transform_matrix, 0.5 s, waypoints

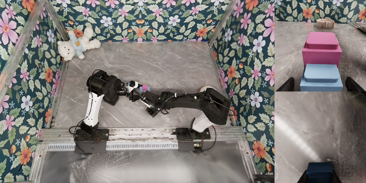R 145 -63 19, 15 15 -98, 74 -68 1, 31. L 274 -6 38, 2 -100 -9, -100 -2 2, 75. Camera -197 32 959, 46 0 -89, -2 -100 0
right matrix: 0.658 0.737 0.155 0.145 0.721 -0.676 0.150 -0.063 0.215 0.013 -0.976 0.019; gripper: 0.031
left matrix: 0.024 -0.999 0.021 0.274 -0.092 -0.024 -0.995 -0.006 0.995 0.022 -0.092 0.038; gripper: 0.075

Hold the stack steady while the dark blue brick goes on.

right matrix: 0.708 0.688 0.161 0.160 0.675 -0.726 0.134 -0.075 0.209 0.013 -0.978 0.078; gripper: 0.000
left matrix: 0.020 -1.000 0.011 0.274 -0.081 -0.012 -0.997 -0.002 0.996 0.019 -0.082 0.042; gripper: 0.077
